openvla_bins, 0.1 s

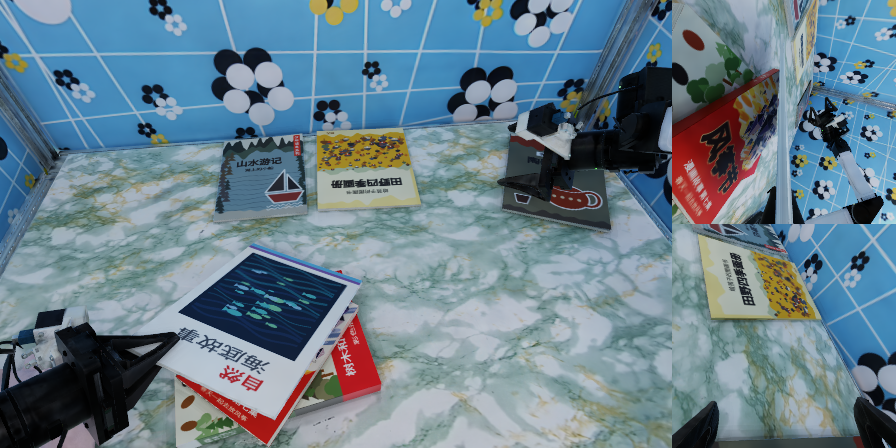R 292 -114 675, -72 -6 69, 26 -95 19, 93. L -185 131 442, 64 -27 72, 13 -88 -45, 5. Camera 542, -3 -65 -76

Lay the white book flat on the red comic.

128 128 128 128 128 128 255 128 129 129 126 125 131 121
